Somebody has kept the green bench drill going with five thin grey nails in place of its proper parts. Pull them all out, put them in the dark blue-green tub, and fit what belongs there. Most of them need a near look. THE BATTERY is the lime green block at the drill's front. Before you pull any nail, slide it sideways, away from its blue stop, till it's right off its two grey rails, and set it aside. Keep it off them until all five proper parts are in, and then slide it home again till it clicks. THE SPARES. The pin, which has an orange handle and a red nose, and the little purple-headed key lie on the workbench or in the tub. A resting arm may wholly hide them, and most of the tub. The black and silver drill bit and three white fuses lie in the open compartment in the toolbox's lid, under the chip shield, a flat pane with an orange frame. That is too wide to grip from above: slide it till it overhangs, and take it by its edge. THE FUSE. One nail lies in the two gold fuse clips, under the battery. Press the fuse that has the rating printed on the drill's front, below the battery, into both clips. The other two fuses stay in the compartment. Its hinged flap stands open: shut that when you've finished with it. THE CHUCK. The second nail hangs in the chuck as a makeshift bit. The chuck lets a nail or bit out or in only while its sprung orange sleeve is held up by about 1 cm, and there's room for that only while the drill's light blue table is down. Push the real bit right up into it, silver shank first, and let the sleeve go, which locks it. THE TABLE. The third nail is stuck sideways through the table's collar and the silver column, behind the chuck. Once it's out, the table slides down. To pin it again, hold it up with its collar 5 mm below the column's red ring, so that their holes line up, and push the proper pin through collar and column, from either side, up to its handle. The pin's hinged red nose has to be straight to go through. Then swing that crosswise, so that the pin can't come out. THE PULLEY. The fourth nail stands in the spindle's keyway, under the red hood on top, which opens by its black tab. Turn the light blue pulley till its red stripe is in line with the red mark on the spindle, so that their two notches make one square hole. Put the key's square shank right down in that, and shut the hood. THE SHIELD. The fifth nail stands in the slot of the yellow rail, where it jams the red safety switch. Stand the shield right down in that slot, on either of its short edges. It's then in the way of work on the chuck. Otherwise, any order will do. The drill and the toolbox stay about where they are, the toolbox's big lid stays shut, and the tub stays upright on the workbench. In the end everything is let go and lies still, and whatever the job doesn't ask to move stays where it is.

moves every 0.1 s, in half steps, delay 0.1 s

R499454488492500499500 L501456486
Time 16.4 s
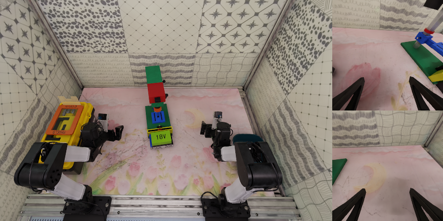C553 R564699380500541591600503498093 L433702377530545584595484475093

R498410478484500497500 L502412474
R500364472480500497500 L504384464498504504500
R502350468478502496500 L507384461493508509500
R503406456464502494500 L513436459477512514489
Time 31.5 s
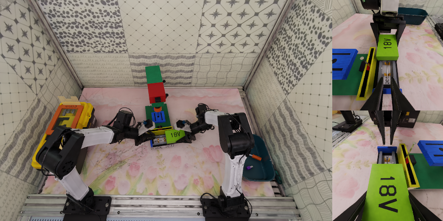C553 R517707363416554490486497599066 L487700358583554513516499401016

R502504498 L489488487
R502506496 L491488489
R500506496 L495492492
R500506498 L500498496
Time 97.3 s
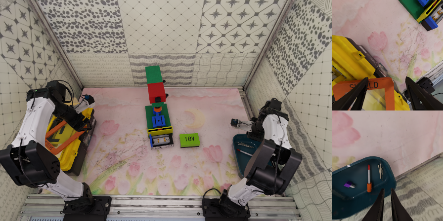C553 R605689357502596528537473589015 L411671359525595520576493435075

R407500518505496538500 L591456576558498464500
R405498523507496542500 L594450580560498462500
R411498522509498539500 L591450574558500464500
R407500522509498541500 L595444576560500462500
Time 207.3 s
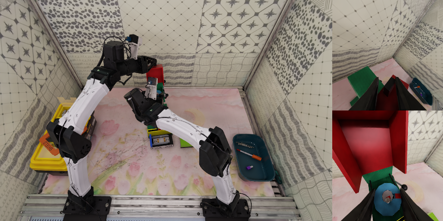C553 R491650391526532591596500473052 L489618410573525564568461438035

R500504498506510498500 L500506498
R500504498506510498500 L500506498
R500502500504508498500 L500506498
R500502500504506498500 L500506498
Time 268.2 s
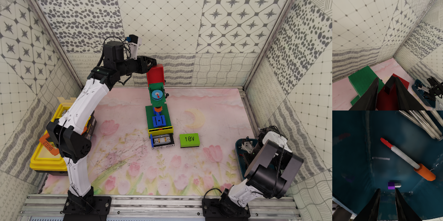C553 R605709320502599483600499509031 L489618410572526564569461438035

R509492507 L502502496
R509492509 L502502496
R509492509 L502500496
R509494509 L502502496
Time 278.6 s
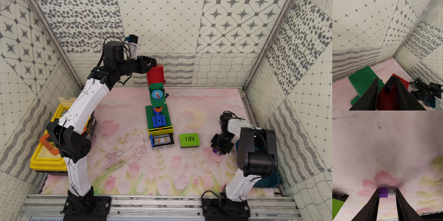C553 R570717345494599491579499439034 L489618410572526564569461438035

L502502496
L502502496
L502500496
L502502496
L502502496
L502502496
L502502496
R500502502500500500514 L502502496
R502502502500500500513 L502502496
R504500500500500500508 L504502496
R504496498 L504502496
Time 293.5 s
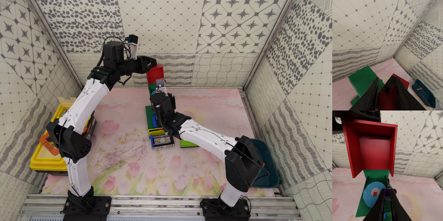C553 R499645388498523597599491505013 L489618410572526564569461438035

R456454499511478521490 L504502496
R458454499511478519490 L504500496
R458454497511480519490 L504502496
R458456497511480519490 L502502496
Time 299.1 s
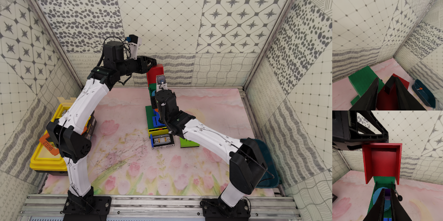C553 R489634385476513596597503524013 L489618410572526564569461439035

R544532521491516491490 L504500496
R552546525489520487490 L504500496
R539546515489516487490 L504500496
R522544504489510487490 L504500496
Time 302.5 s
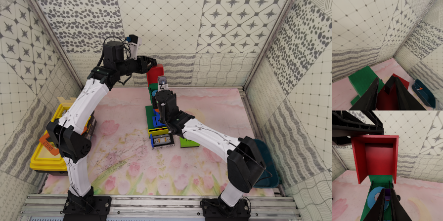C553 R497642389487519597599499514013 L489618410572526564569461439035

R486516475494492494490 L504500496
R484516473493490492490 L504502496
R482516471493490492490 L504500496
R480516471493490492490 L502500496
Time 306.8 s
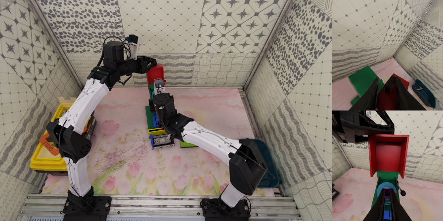C553 R493642385481520596598498519013 L489618410572526564569461439035

R476524502496498494490 L504500496
R480524501496498494490 L504500496
R480524501496498494490 L504500496
R484524501496498494490 L504500496
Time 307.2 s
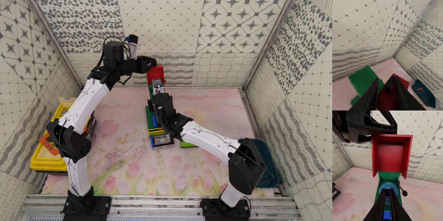C553 R492642385481521596598497520013 L489618410572526564569461439035

R484524501496498494490 L504500496
R484524501496498496490 L504500496
R484524501496498496490 L502500496
R484524501496498496490 L504502496
R484522501496498494490 L504500496
R486522501496498494490 L504500496
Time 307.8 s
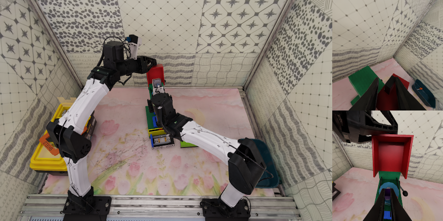C553 R491642385481521596598497520013 L489618410572526564569461439035

R488524501496500494490 L504500496
R490524501496500496490 L504500496
R490524501496500496490 L504500496
R490524501496498494490 L504500496
R490522501496498494490 L504500496
R490524501496500494490 L504500496
R490524501496500496490 L504500496
R490524501496500496490 L504500496
R490524501496500496490 L504500496
R486524501496498494490 L504502496
R484522503496498494490 L504500496
R480522503496498496490 L504500496
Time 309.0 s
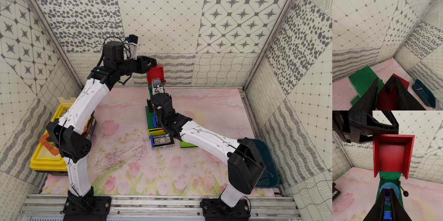C553 R491642385481521596598497520013 L489618410572526564569461439035

R480524503496498496490 L504500496
R480522503 L504500496
R480524505496498496490 L504502496
R478524505 L504500496
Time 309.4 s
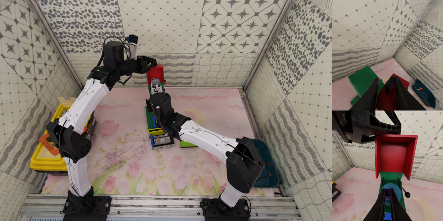C553 R490642385480521596598497521013 L489618410572526564569461439035

R478522505 L504500496
R482522505 L504500496
R484522503 L504500496
R484522501 L504500496
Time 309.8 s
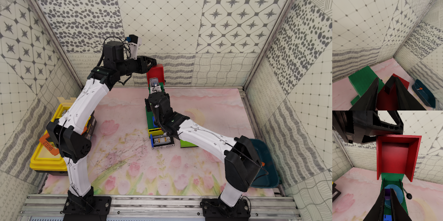C553 R489642386480521596598497521013 L489618410572526564569461439035

R486522501 L504500496
R486522501 L504500496
R486522501 L504500496
R486524501 L502500496
R486522501 L504500496
R486522501 L504500496
R486524501 L504500496
R486522501 L504500496
R486524501 L504500496
R486522501 L504500496
R486522501 L504500496
R486522501 L504500496
R484522503 L504500496
R482524503 L504500496
R480524505 L504500496
R480522507 L504500496
R482522505 L504500496
R484524503 L504500496
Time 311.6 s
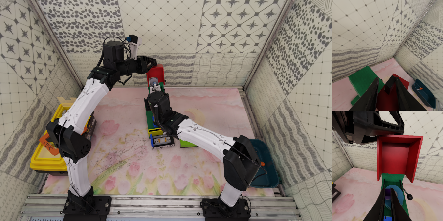C553 R488642387481521596598497520013 L489618410572526564569461439035

R484524503 L504500496
R484524503 L504502496
R484522503 L504500496
R484522503 L504500496
R484522503 L504500496
R484522503 L504500496
R484522503 L504500496
R484522503 L504502496
R484522503 L504500496
R484522503 L504502496
R484522503 L504500496
R484522503 L504500496
R484524503 L504500496
R496504506500498500490 L504502496
R509484509502500502490 L504500496
R509476507 L504500496
R507466508504498504490 L504500496
R506466506506500506490 L504500496
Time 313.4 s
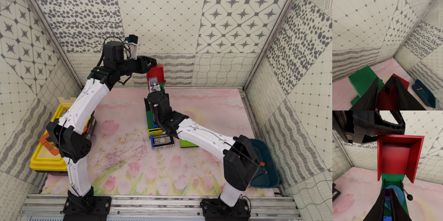C553 R488642387480522595598496521013 L489618410572526564569461439035

R508464505507500508490 L504502496
R508464505509502507490 L504500496
R508464505509502507490 L504500496
R515464507509504507490 L504500496
R521464511509504507490 L504500496
R525464510509506507490 L504500496
R529466512509506507490 L504502496
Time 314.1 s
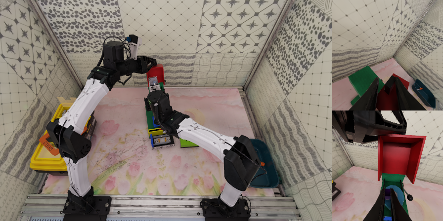C553 R488642387479523595597496522013 L489618410572526564569461439035

R535466514509508507490 L504502496
R537466513509510507490 L504500496
R533468512508510505490 L504502496
R531468510508510505490 L504500496
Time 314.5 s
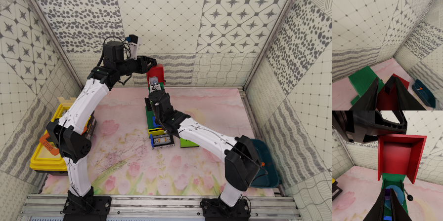C553 R488642387478523595597496524013 L489618410572526564569461439035

R531468512508512505490 L504500496
R531468512508512505490 L504500496
R531468512508512505490 L504500496
R531470510508512505490 L502500496
R527472510508510505490 L504500496
R525474510508510505490 L504500496
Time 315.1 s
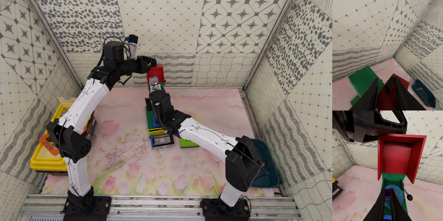C553 R489642386477524594597496524013 L489618410572526564569461439035

R523474510508510505490 L504500496
R515474509508508505490 L504500496
R508474505506506506490 L504500496
R500474502506502506490 L504500496
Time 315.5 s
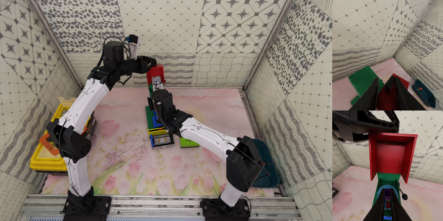C553 R492643388481524595598495521013 L489618410572526564569461439035

R498474502509502507490 L504500496
R498474502507500508490 L504500496
R498474502506500506490 L504500496
R498474502506500506490 L504500496
R498474502506500506490 L504500496
R498474502506500506490 L504500496
R498476502506500506490 L504500496
R498476502506500506490 L504500496
R498478502506500506490 L504500496
R498478500506500506490 L504500496
R496486498 L504500496
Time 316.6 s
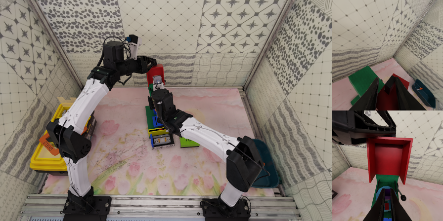C553 R493639389483520597598497518013 L489618410572526564569461439035

R489502493 L504500496
R489512493496494498490 L504502496
R489514493496494498490 L504500496
R490514495496494498490 L504500496
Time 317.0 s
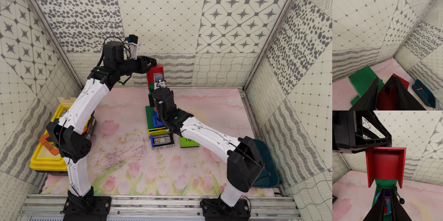C553 R493638389483518597598498517013 L489618410572526564569461439035

R492514495496496496490 L504500496
R496512496496498496490 L504500496
R498512496 L504500496
R500510498 L504500496
R500508500 L504500496
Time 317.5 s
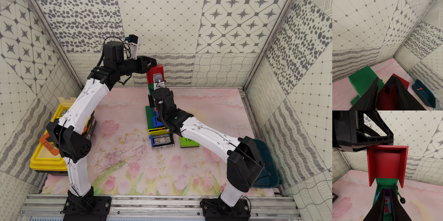C553 R493639389482520596598497519013 L489618410572526564569461439035

R498506500 L504500496
R498504500 L504500496
L504500496
L504500496
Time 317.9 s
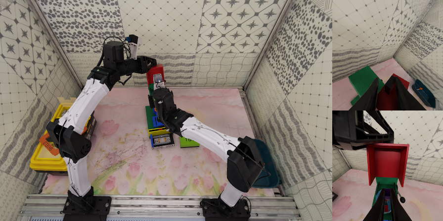C553 R493639388482520596598497519013 L489618410572526564569461439035

R494504496498498500490 L504500496
R492508495 L504500496
R492508495 L504500496
R492508495 L504500496
R494512496498498498490 L504500496
R494514496 L504500496
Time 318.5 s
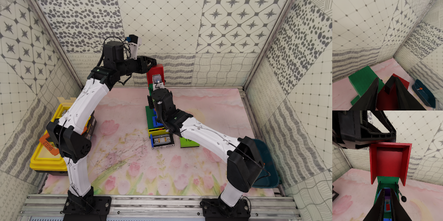C553 R492640388481521596598497520013 L489618410572526564569461439035

R496516496 L504500496
R496516496 L504500496
R498516498 L504500496
R498516498 L504500496
R498516498 L504500496
R498514498 L504500496
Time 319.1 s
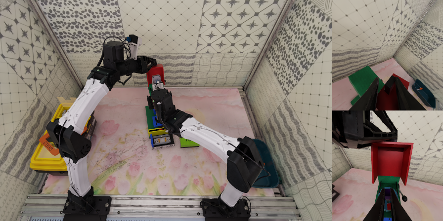C553 R491640387481521596598496520013 L489618410572526564569461439035

R498510500 L504500496
R500504502 L504500496
L504502496
L504500496
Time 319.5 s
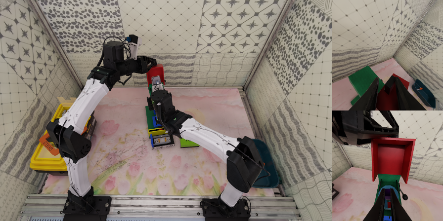C553 R491641387481522596598496520013 L489618410572526564569461439035

L504500496
L504500496
L504500496
L504500496
L504500496
L504500496
R502504504 L504500496
R506504506 L504500496
R506504506 L504500496
R504502504500502500490 L504500496
R506500506 L504500496
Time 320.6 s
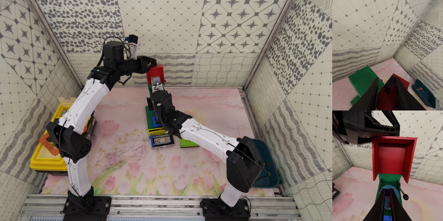C553 R491642387480522596598496521013 L489618410572526564569461439035

R506502506 L504500496
R506502506 L504500496
R506502506 L504500496
R506502506 L504502496
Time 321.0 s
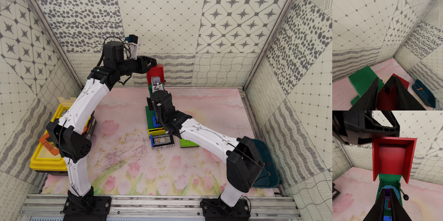C553 R491641387480521596598496521013 L489618410572526564569461439035

R506502506 L504500496
R506502506 L504500496
R504502504 L504500496
R502502502 L504500496
L504500496
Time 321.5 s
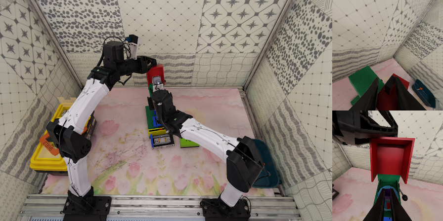C553 R492642388481522596598496520013 L489618410572526564569461439035

L504502496
L504500496
L504500496
L504500496
L504500496
L504500496
L504500496
R500500498 L504500496
R500502498 L504500496
R498506498498500498490 L504500496
R498510498 L504500496
R498516498496500496490 L504500496
R498520498496498496490 L504502496
R500524498494498494490 L504500496
R500528498494498494490 L504500496
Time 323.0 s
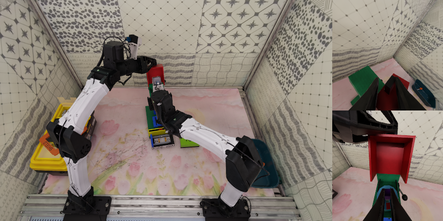C553 R492642388482522596598496520013 L489618410572526564569461439035

R500534498491498493490 L504500496
R498540498491498493490 L504500496
R500540498491498493490 L504500496
R500542498491498491490 L504500496
R500544498489498491490 L504500496
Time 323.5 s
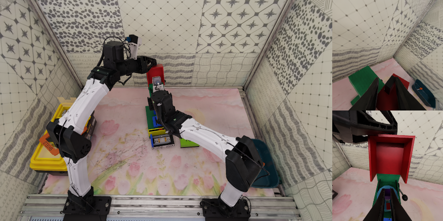C553 R492642388482521596598496519013 L489618410572526564569461439035

R500544498489498489490 L504500496
R500544498489498489490 L504500496
R500544498489498489490 L504500496
R500544498489498489490 L504500496
R500544498489498489490 L504500496
R500544498489498489490 L504500496
R500542498489498489490 L504500496
R500542498489498491490 L504500496
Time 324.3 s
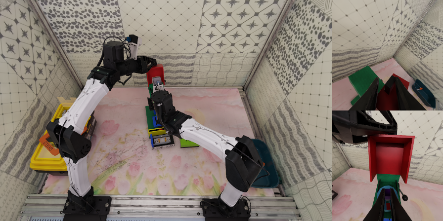C553 R492642388482521596598497519013 L489618410572526564569461439035

R500542498489500491490 L504500496
R500540498489500491490 L504500496
R500538498489500491490 L504500496
R500540498489500491490 L504500496
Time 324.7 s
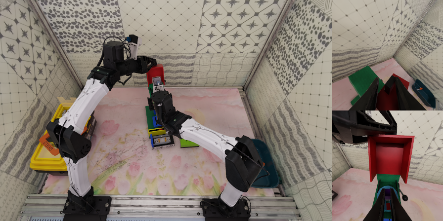C553 R492642388482520596598497519013 L489618410572526564569461439035

R500536498489500491490 L504502496
R500536498489500491490 L504500496
R500536498489498491490 L504500496
R500536498489498491490 L504500496
R500536498489500491490 L504500496
R500536498489500491490 L504500496
R500536498491500491490 L504500496
R500536498491500491490 L504500496
R500536498489500491490 L504500496
R500536498489500491490 L504500496
R498534494491498491490 L504500496
R495532492491498491490 L504500496
R495532490491498491490 L504500496
R495530488491498491490 L504500496
R497530488491498491490 L504500496
R499532488491498491490 L504502496
R501532490491498491490 L504500496
R501534488489498491490 L504500496
R501536488489498491490 L504500496
R501538488489498489490 L504500496
R501536488489498489490 L504500496
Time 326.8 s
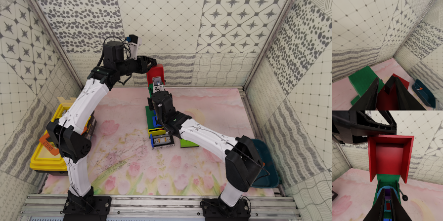C553 R492642388482520596598497519013 L489618410572526564569461439035

R501536488489498489490 L504500496
R501538488489498489490 L504500496
R501538488489498489490 L504500496
R501536488489498489490 L504500496
R501536488489498489490 L504500496
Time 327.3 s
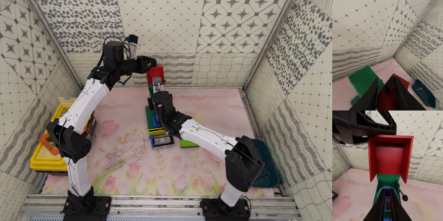C553 R492642388482519596598497519013 L489618410572526564569461439035

R501538488489498489490 L504500496
R501538488489498489490 L504500496
R501536488487498489490 L504500496
R501536488487498489490 L504500496
R501536490487498489490 L504500496
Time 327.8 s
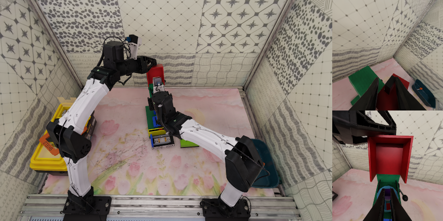C553 R492642388482519596598497519013 L489618410572526564569461439035

R501536488487498489490 L504500496
R501536488487498489490 L504500496
R501536488487498489490 L504500496
R501536488487498489490 L504500496
R501532488489498489490 L504500496
R501526488489498489490 L504500496
R503522488489498491490 L504500496
R503518488491498491490 L504500496
R503516488491498491490 L504500496
R501514488491498493490 L504500496
R501512488491498493490 L504500496
R503510488491498493490 L504500496
R503508488493498492490 L504500496
R503508488493498492490 L504500496
R501508486493498492490 L504500496
R501508486493498492490 L504500496
R503508488491498493490 L504500496
R503508488493498492490 L504500496
R503508488493498492490 L504500496
R503508490494500494490 L504500496
R503508490494500494490 L504500496
R503508488494498494490 L504500496
R503508488494498494490 L504500496
R503508488494498494490 L504500496
R503508488494500494490 L504500496
R503508488494500494490 L504500496
R503508490494498494490 L504500496
R503508488494498494490 L504500496
R503508488494498494490 L504500496
R503506488494498494490 L504500496
R505504488494498494490 L504502496
R505502488494500494490 L504500496
R505498486496498494490 L504500496
R505496486496498496490 L504500496
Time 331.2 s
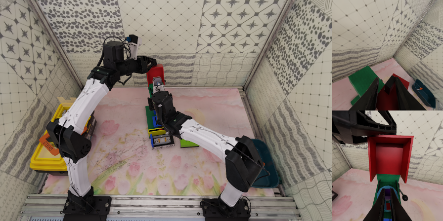C553 R492642388482520596598497519013 L489618410572526564569461439035

R505494484 L504500496
R505496486 L504502496
R505494486 L504500496
R505494486 L504500496
R505494486 L504500496
R505494486 L504500496
R505494486 L504500496
R505494486 L504500496
R505494486 L504500496
R505494486 L504500496
R505494486 L504500496
R505494486 L504500496
R505494486 L504500496
R505494486 L504500496
R505494486 L504500496
R505494486 L504502496
R505494486 L504500496
R505496486 L504502496
R505494486 L504500496
R507494483 L504500496
R507494483 L504500496
R507494481 L504500496
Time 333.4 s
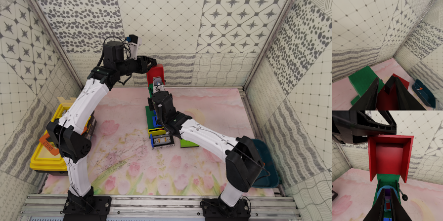C553 R492642388481520596598497520013 L489618410572526564569461439035

R507494483 L504500496
R505492484 L504500496
R505484486 L504500496
R505484486 L504500496
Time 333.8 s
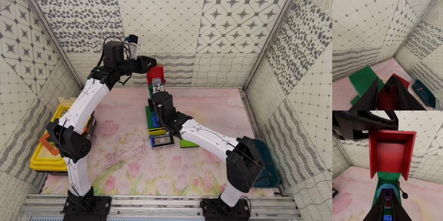C553 R492644387481522596598496521013 L489618410572526564569461439035

R507488487 L504500496
R507490485500500498490 L504500496
R507494485 L504500496
R507498485498500498490 L504500496
R507502485 L504500496
R509506483496500496490 L504500496
R509506483 L504500496
R509504485496500494490 L504500496
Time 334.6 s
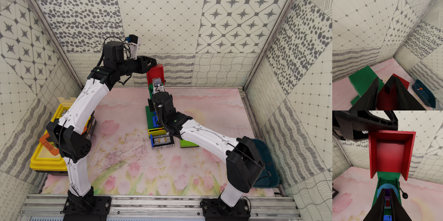C553 R492644387481522596598496521013 L489618410572526564569461439035

R509506485496500494490 L504500496
R507506485496500494490 L504500496
R509506485496500494490 L504500496
R509506485496500494490 L504500496
R507504483496500494490 L504500496
R507506485496500494490 L504500496
R507506485496500494490 L504500496
R507504485496500494490 L504500496
R509506485496500494490 L504500496
R509504485496500494490 L504500496
R509506485496500494490 L504500496
R507506485496500494490 L504500496
R507504485496500494490 L504500496
R506510494496500496490 L504500496
R504516502 L504500496
R504518506 L504500496
R502522504496500494490 L504500496
R500522502496500494490 L504500496
R500516500 L504500496
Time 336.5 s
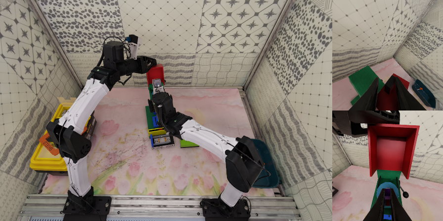C553 R492645387480523595598496521013 L489618410572526564569461439035

R500520500 L504500496
R500526500496500494490 L504500496
R498528500496500494490 L504500496
R498530500494500494490 L504500496
R498530500494500494490 L504500496
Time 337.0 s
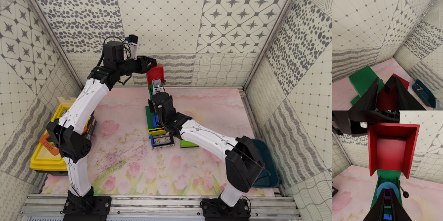C553 R492646387480523595598496521013 L489618410572526564569461439035

R498532500493500492490 L504500496
R500532500493500492490 L504500496
R498530500494500494490 L504500496
R500526500496500494490 L504500496
R498526500496500494490 L504500496
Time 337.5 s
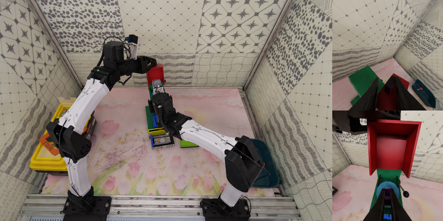C553 R492646387481524595598495521013 L489618410572526564569461439035

R498526500496500494490 L504500496
R500524500496500494490 L504500496
R500522500496500494490 L504500496
R500522500496500494490 L504500496
R500522500496500494490 L504500496
R500522500496500494490 L504500496
R500522500496500494490 L504500496
R500522500496500494490 L504500496
R500522500496500494490 L504500496
R500522500496500494490 L504500496
R500522500496500494490 L504500496
R496504498500500498520 L504500496
R492486497504500504520 L504500496
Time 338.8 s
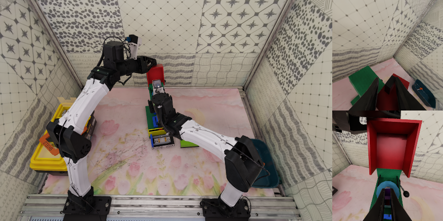C553 R492647387481524595598495521016 L489618410572526564569461439035

R494482498504500504516 L504500496
R492476501506498506500 L504500496
R490476501506498506500 L504500496
R492476501506498506500 L504500496
R495468480507498508500 L504500496
R499458460507498508500 L504500496
R506452445506494506500 L504500496
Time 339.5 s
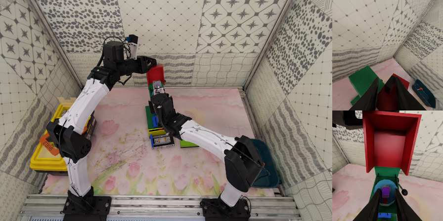C553 R493648386482525595598493520031 L489618410572526564569461439035

R514442443507488508500 L504500496
R529426460511478511500 L504500496
R536392475520468523500 L504500496
R523372488526472528500 L504500496
